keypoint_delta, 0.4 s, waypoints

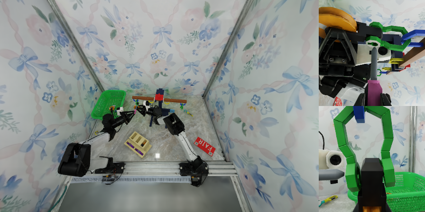R -195 708 554, -94 -32 14, 14 2 99, 21. L -203 663 465, 77 2 64, 0 -100 3, 19. Camera 898, 0 78 63, 100 0 0

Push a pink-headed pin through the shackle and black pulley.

R500500496500504490493501470 L500500500500510500500488500
